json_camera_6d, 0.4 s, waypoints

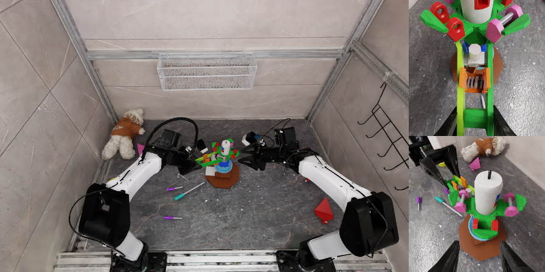R 157 81 827, -80 9 59, 36 -71 60, 49. L -30 116 861, 66 25 71, 36 72 -60, 35. Camera 897, 0 -64 -77
{"right": {"position": [0.157, 0.081, 0.827], "rotation": [-0.476, -0.698, -0.535, 0.365, -0.710, 0.602], "gripper": 0.049}, "left": {"position": [-0.030, 0.116, 0.861], "rotation": [0.655, -0.651, -0.383, 0.363, 0.716, -0.597], "gripper": 0.035}}

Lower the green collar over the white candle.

{"right": {"position": [0.126, 0.075, 0.851], "rotation": [-0.446, -0.730, -0.518, 0.468, -0.684, 0.560], "gripper": 0.049}, "left": {"position": [-0.031, 0.116, 0.862], "rotation": [0.656, -0.653, -0.379, 0.368, 0.714, -0.595], "gripper": 0.022}}
